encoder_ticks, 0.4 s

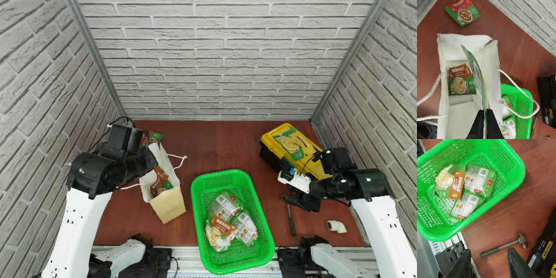R joints 7 56 73 -90 -27 -55, 150 -210 254, 21 49 -85, 91 -42 -1, 40. L joints -18 64 99 -88 -7 -47, 216 254 350, 60 -7 -80, 40 -84 37, 2. Camera -121 59 883, 63 1 -78, 1 -100 0
2130,2684,2883,1027,1746,1427,40,1841,2779,3175,1052,1968,1513,2

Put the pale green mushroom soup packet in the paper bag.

2130,2684,2883,1027,1746,1427,40,1836,2847,3105,1025,1943,1555,0
